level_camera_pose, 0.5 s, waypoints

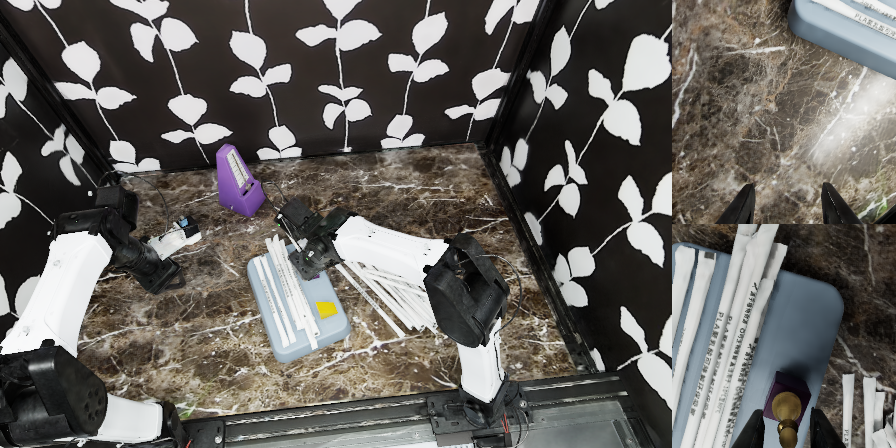R -80 777 434, -22 93 30, 79 -1 62, 30. L -356 711 373, 18 97 18, 73 -1 -69, 43. Camera 879, -2 82 57, 100 3 0
R480694359478593530579499562030 L411678343518597518573499431043

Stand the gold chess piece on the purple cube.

R484684356478593529579500562039 L411678343518597518573499431044
